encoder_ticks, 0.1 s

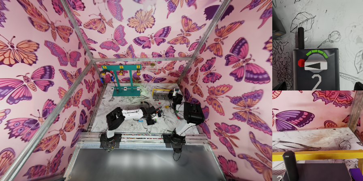R joints -11 103 39 50 -4 -1, 468 -381 119, 96 -11 -24, -12 -99 -1, 64. L joints -65 110 74 -30 9 19, 163 -106 48, 3 -44 -90, -100 -7 1, 84. Camera -107 35 872, 63 3 -78, 2 -100 -2
1926,3224,2491,2620,2004,2032,64,1308,3300,2885,1710,2154,2268,84

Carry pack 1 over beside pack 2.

1920,3193,2503,2526,1988,2054,49,1304,3339,2888,1737,2137,2257,86
